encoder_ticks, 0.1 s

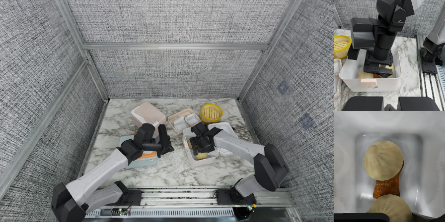R joints 36 89 58 -45 6 21, 223 -148 65, 24 4 -97, 23 -97 2, 69. L joints -41 62 51 -21 35 19, 180 37 219, 15 -89 -43, -98 -17 2, 0. Camera -121 66 900, 63 -1 -77, -1 -100 0
2454,3064,2706,1531,2118,2290,69,1585,2748,2625,1807,2447,2262,0

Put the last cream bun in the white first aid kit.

2452,3078,2704,1546,2111,2302,64,1585,2748,2625,1807,2447,2262,0
